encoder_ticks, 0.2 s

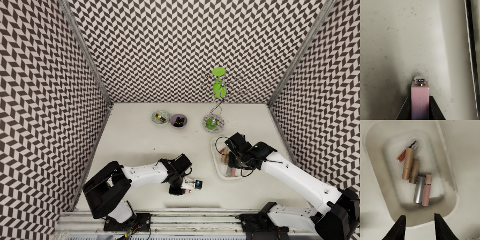R joints 36 72 58 -61 16 43, 230 -191 137, 36 -7 -93, -16 -99 1, 40. L joints -53 88 43 -32 15 46, 136 56 18, -9 -33 -94, -98 17 3, 19. Camera -115 70 877, 63 0 -78, 0 -100 0
2460,2863,2709,1354,2226,2537,40,1450,3049,2540,1683,2224,2566,19

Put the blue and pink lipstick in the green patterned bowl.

2460,2863,2709,1354,2226,2537,40,1532,2981,2630,1554,2234,2540,0
